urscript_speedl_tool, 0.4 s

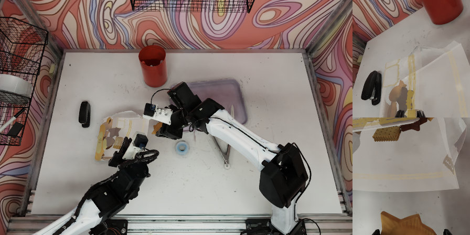R -58 782 294, -64 77 2, 13 8 99, 54. L -163 759 240, -14 35 92, 84 53 -7, 13. Camera 906, 0 92 39, 100 0 0

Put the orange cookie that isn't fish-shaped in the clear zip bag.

speedl(in_tool([0.037, 0.004, 0.133, 0.01, -0.01, -0.01]), a=5) # right
rq_move(115) # right
speedl(in_tool([0.001, 0.002, 0.000, -0.01, 0.01, 0.00]), a=5) # left
rq_move(255) # left
